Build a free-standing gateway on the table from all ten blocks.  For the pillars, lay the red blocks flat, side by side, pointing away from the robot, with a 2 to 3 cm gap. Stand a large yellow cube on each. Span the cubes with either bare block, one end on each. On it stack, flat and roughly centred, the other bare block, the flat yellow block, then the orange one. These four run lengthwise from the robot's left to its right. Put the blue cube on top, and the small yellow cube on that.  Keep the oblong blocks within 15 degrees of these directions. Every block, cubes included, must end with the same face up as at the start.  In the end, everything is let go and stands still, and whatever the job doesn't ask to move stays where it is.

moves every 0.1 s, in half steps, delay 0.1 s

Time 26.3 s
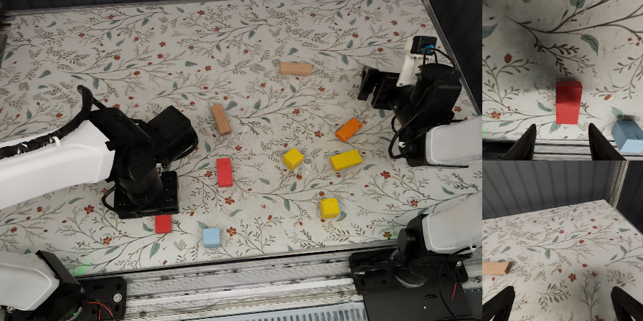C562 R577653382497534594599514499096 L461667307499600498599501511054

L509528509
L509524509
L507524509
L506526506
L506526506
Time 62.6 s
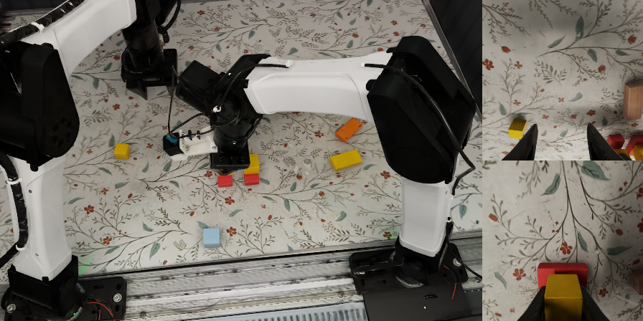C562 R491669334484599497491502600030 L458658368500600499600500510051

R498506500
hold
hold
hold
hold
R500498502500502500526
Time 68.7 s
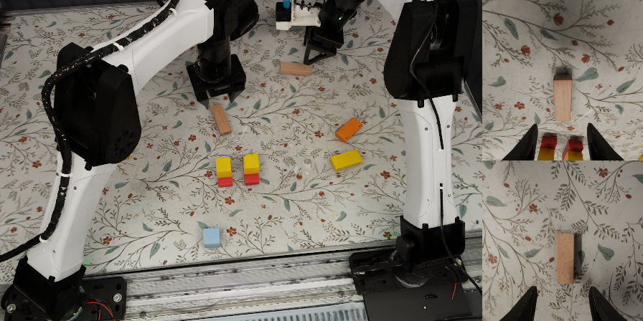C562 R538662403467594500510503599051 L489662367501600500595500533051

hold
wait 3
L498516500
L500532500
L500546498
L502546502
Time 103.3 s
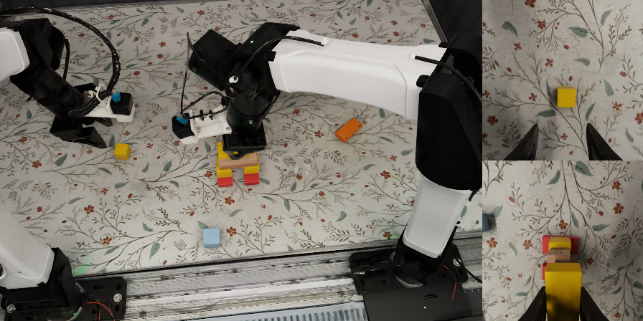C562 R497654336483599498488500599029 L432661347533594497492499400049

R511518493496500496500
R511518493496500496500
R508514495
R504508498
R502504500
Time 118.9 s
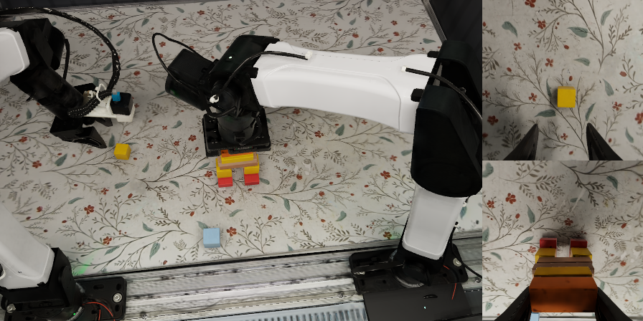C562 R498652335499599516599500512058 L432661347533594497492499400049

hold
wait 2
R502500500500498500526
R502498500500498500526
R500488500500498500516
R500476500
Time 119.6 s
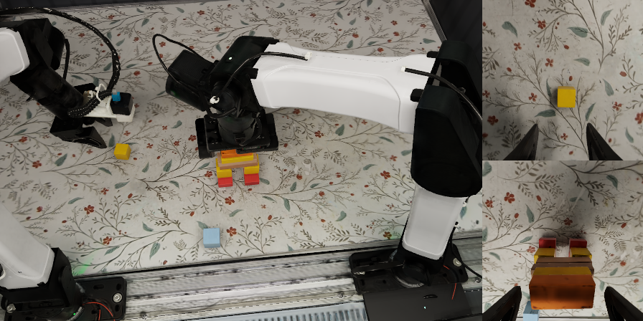C562 R498653334499599516599499512082 L432661347533594497492499400049

R500458500
R498440500
R498426502
R502420498
R502436474
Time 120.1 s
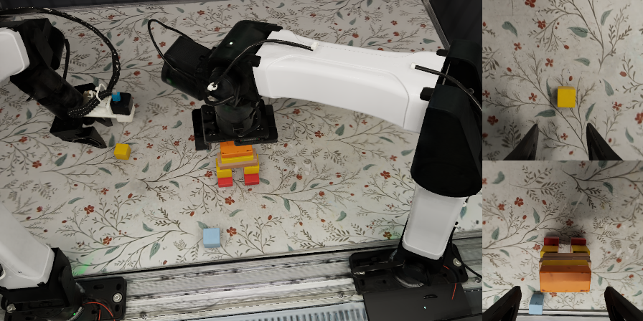C562 R497645335497599517599501512083 L432661347533594497492499400049

R498450450502500496500
R494478423504502496500
R489490413508504499500
R490494423510508503500
R492500429512512505500
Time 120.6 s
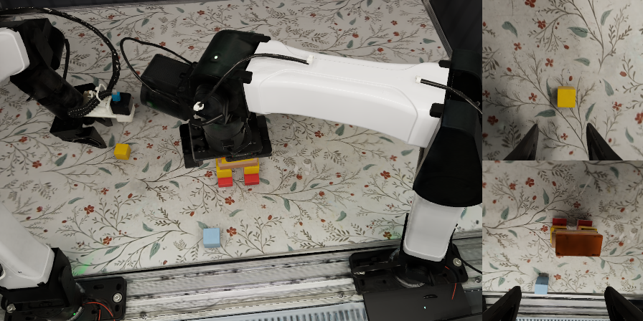C562 R494642323500598517599497515083 L432661347533594497492499400049

R487502435513514507500
R483504432513514509500
R481512432513514511494
R481520436515514511494
R481526440515514509488
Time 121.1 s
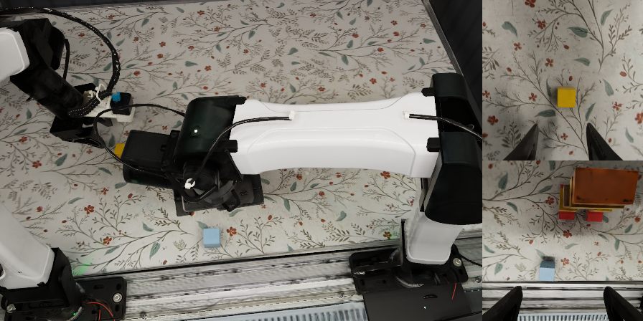C562 R492648307501597523599496513079 L432661347533594497492499400049

R485512465511512509488
R486520475511512507488
R489528481512512503489
R491536481512510501493
R492534477510506501500
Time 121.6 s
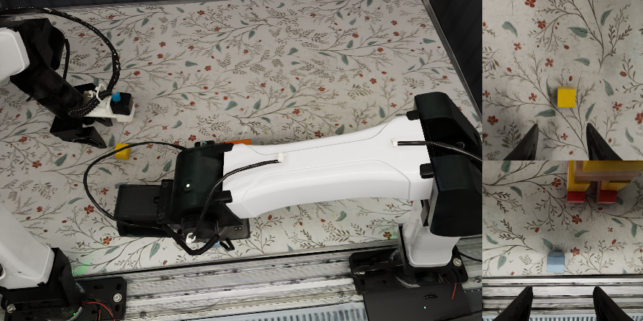C562 R489653299499596528600498509058 L432661347533594497492499400049

R493522485508506503500
R494516494508506503500
R496516498508506503500
R500518500508504501500
R502520498506504498500
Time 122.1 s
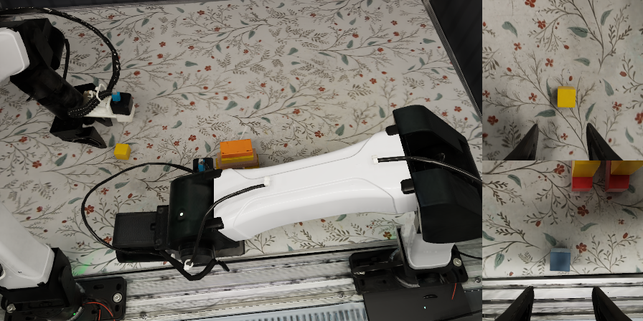C562 R488658295498595530600499507057 L432661347533594497492499400049

R500518498506504498500
R500518498506502498500
R500512500506502498500
R502506502506502498500
R502502502506502500500
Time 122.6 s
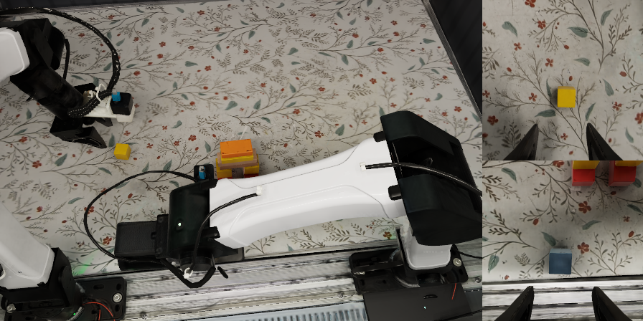C562 R488661295499595531600499506057 L432661347533594497492499400049

hold
R504500502
R504498502
R504498502
R504498502
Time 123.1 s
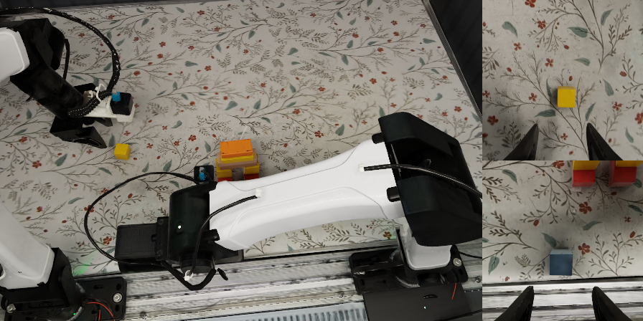C562 R488661295499595532600500505057 L432661347533594497492499400049

R504498502
hold
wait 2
R498514502500502498500
R496526506
R495540510
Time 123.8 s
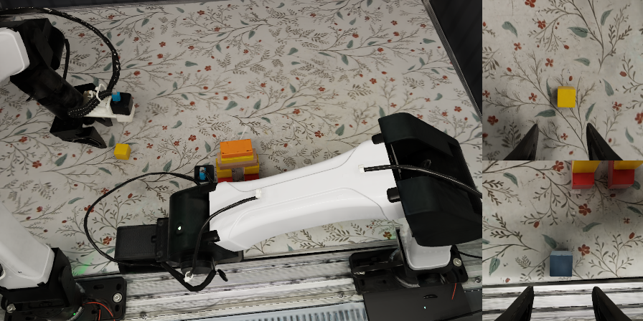C562 R488661295499594534600499505057 L432661347533594497492499400049

R497548514498504500500
R493544515
R489528513
R487522513
R489520511
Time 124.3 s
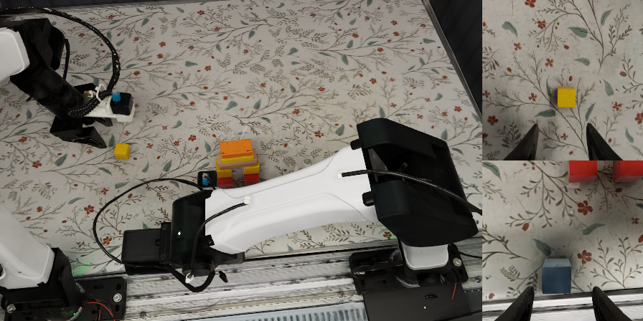C562 R488668296501594534600498503057 L432661347533594497492499400049

R493524511
R495526512
R495520510
R493520509
R493520511
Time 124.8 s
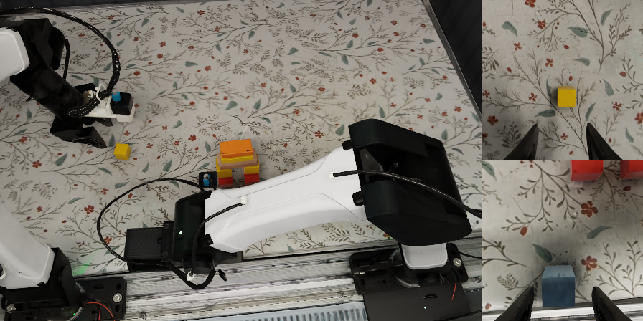C562 R488672297500594534600499502057 L432661347533594497492499400049

R495518510
R497514510
R496508506
R496506506498496498494
R498506506498496498494
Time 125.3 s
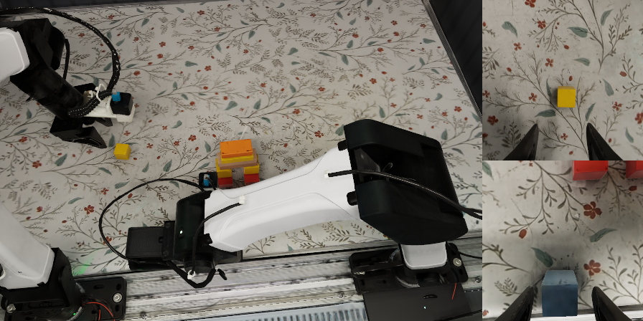C562 R488673298500594534600499502056 L432661347533594497492499400049

R498506506498498498488
R496504504498498500488
R496502502498498500488
R496500500500498502488
R496500498500500502488
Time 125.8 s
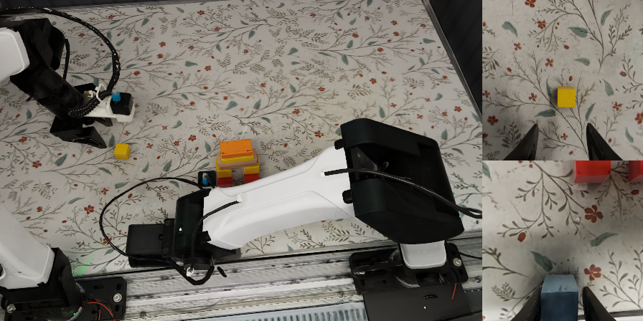C562 R488674299500594534600498504035 L432661347533594497492499400049

R498500498500500500488
R498500498500500500488
R500500498500500500494
R500500498500500500494
R500500498500500500494
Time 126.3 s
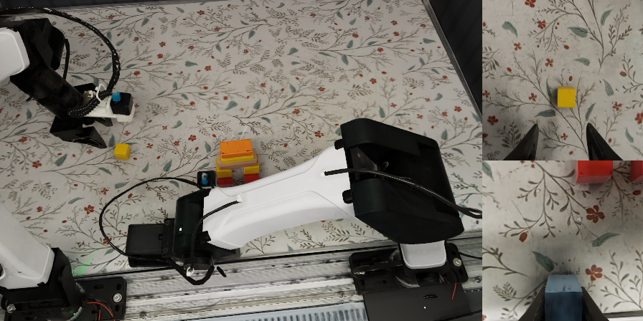C562 R487674299500594534600499504029 L432661347533594497492499400049

R500500498500500500504
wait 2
R500492500
R500484500
R500466500
R496446500
R496424500
R500410500
R506398506
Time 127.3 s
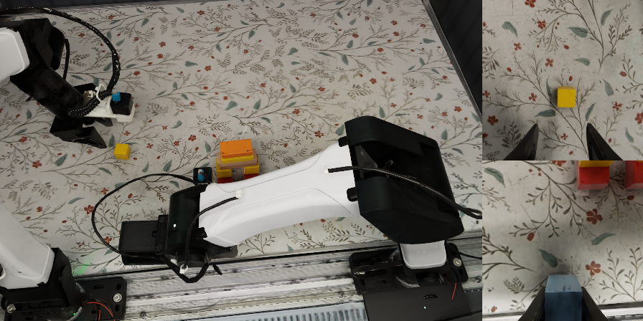C562 R486670299501594534600498504030 L432661347533594497492499400049

R511390511
R520380532500498504500
R530376553500494502500
R542382582500492500500
R547390596498490500500
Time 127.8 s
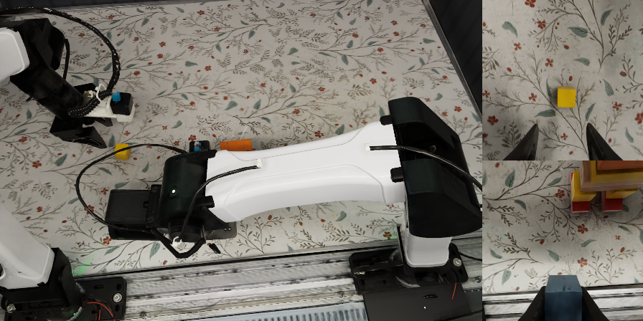C562 R486653304499594534600499504030 L432661347533594497492499400049

R545414592498488500500
R539432583498486500500
R533446569498484502500
R519456542500486504500
R513462535500488506500
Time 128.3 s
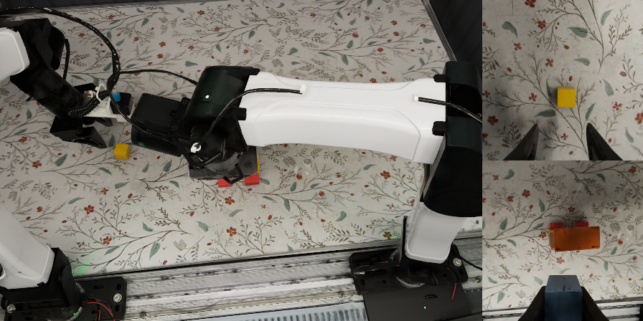C562 R495643324503594533600496505030 L432661347533594497492499400049

R511464535499488508500
R509466537499490510500
R507466537501492512500
R502466528503492514500
R497472518503492514500
